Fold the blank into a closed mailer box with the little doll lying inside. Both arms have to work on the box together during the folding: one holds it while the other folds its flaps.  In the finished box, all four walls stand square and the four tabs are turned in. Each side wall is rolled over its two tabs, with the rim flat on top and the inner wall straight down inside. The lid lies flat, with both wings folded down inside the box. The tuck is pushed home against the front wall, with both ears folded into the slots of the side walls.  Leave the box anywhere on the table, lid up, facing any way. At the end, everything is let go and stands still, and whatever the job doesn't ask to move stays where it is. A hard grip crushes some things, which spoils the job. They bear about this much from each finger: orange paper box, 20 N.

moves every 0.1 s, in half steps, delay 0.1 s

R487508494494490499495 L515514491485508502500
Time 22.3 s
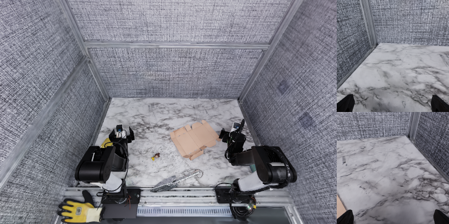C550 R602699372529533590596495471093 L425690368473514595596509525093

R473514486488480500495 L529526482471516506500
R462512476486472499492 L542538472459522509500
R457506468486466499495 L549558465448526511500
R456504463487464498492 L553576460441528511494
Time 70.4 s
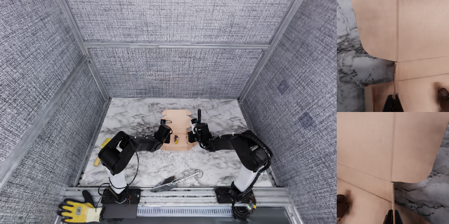C550 R534714375459565564591520537002 L493713372517571568598492484002

R503512498 L497506502
R502512496 L497506502
R502512496 L498506501
R502510496 L500504500
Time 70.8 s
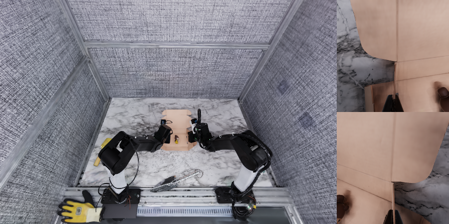C550 R534714375460565564591520537002 L493713372517571568598492484002

R502510496
R502508496
R502508496
R502508496
R502508496
R502508496
R501506494
R501506494
R501506494
R501506494
R502506496
R502506496
R502506496
R500504496
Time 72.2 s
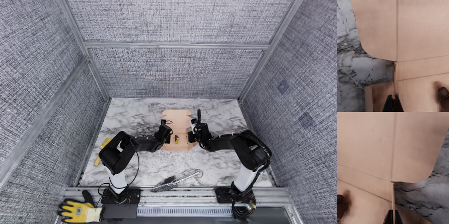C550 R534715375460565564591519537002 L493713372516571569598493484002

R500504496
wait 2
R508506498499510494500 L496506498498498501500
R517512497496520486500 L494508494498496504500
R516514492496524479500 L498512492497496507500
R516516488496528474500 L499514487498496508500
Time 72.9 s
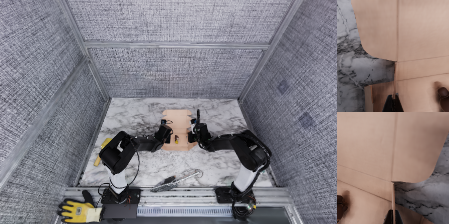C550 R534715375464566566592517534002 L493713372516571569599494484002

R516518483496530474500 L501518486496498509500
R515520482496530474500 L503520482494500509500
R515522482494530478500 L505524481494502509500
R512524481493530481500 L505526478491502508500
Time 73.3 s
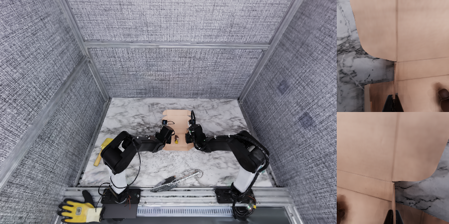C550 R533715374479568570597507523003 L494713372512570571599497486002

R507526481492522484500 L506528480491504508500
R504526479491514489500 L508530479490504506500
R499528479490508492500 L507532477489506505500
R494528478490504495500 L509536476487506506500
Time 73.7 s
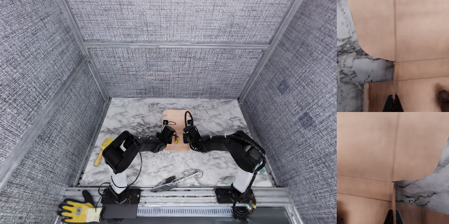C550 R532715374490569572599501513003 L494714372509569572599500487002

R494528478490500495500 L508536474486506504500
R495528480489498497500 L506536475486506504500
R495528480489496497500 L503534475485508502500
R495528480489496497500 L505534474485508502500
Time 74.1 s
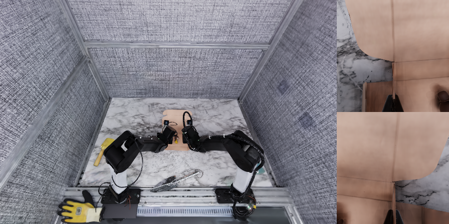C550 R532715374493568573599499511003 L495714372507568573599502488002

R495528480489496497500 L507536472484508501500
R495528480487496498500 L507536472484508501500
R497528480489496497500 L507534472484508501500
R497526480489496497500 L507534472484508501500
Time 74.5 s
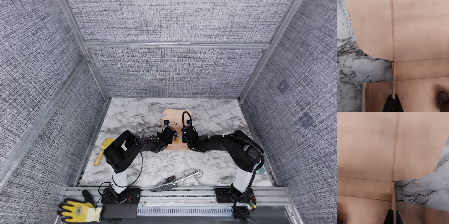C550 R532715374494568573600499510003 L495714372507568573599502488002

R497526480490496499500 L507534472484508501500
R497526480490496499500 L507534472484508501500
R498526482490496499500 L507534472484508501500
R497526480490496499500 L507534472484508501500
R497526480490496499500 L505534474484508501500
R498526482490496499500 L505534474484508501500
R497526480488496500500 L507534472484508501500
R498526482488496500500 L507534472484508501500
R500500500500500500500 L500500500500500500500
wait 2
L498504497
L498504497498500501514
L500504496498500501514
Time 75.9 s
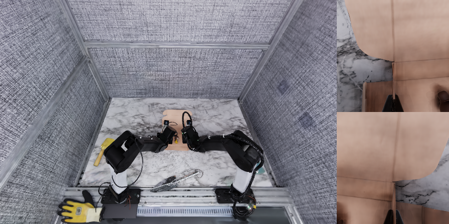C550 R532715374494568573600498510003 L495714372507569572599503488004

L502500499499502498509
L507486503504502495500
L510482505505502492500
L510482505505502492500
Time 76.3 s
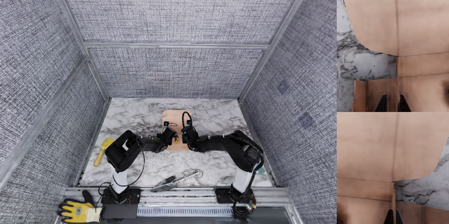C550 R532715374494568573600498510003 L493717371504571570599506488015

L507494496492504495500
L505504485482506497500
L502504485480504498500
L504496491475504497500
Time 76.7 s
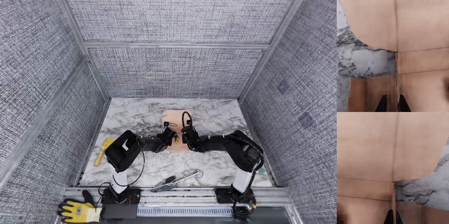C550 R532715374494568573600498510003 L493718370505574567599506487015

L505490497472502496500
L506486501466502495500
L504492495465502496500
L502504487458504497500
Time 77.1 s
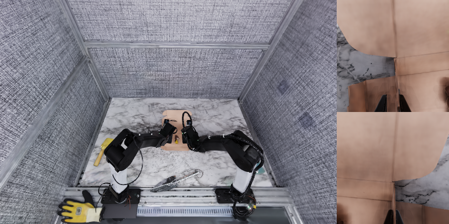C550 R532715374494569573600498510003 L494715371507581559599503485015

L499514479455504499500
L498522478453504501500
L497522476452504502500
L497518476453506503500
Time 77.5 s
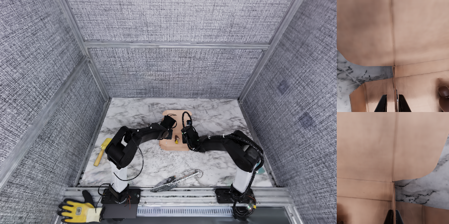C550 R532715374494569573599498510003 L494714372509589545599498484015

L497516476454506502500
L496514474454506502500
L495514473452506502500
L496514479463504501500
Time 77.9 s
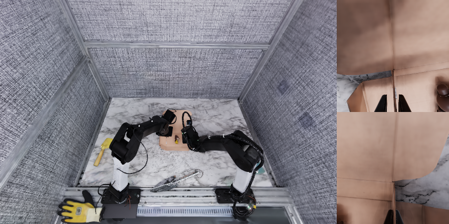C550 R532715374494569573599498510003 L495714373509595528599495484015

L497512483475502501500
L498510485484502501500
L501508494488500500500
L503506505492500498500
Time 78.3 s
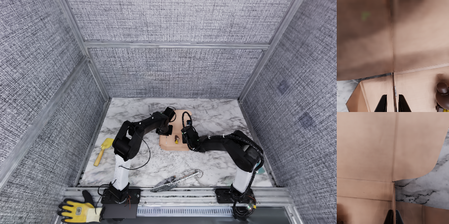C550 R532715374494569573599498510003 L495714373510597520598493483015

L502506503493500500500
L502508499493500500500
L501508494493500500500
L501508494493500500500
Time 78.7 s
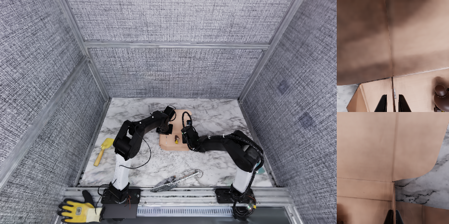C550 R532715374494569573599498510003 L495714374510597520598493483015

L501508494493500500500
L501508494493500500500
L500508496493500500500
L499506494
L498502497
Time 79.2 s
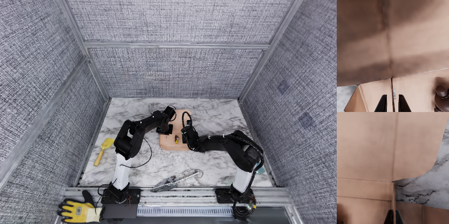C550 R532715374494569573599498510003 L495715374510598518598493484015

hold
hold
hold
hold
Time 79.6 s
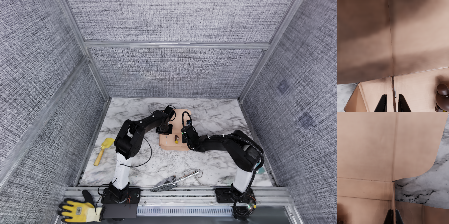C550 R532715374494569573599498510003 L495715373510598516598493484015

L500498504503500501500
L502498508504500500500
L501498506
L503496505
L503498505
L502498503
L502498503504500500490
L502498503503500501490
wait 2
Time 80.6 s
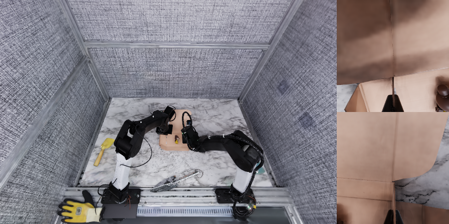C550 R532715374494569573599498510003 L495715373510598517598493484002

hold
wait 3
R500500500500500500514
R500500500500500500514
R499492506504502502508
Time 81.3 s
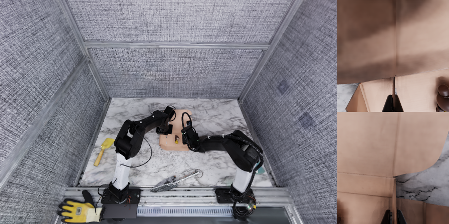C550 R533718372495572569599496511012 L495715374510598517598493484002

R490468518512502509500
R490468518512502509500
R490468518512502509500
R494480506499500506500
R498490497486500504500
R499490494486500504500
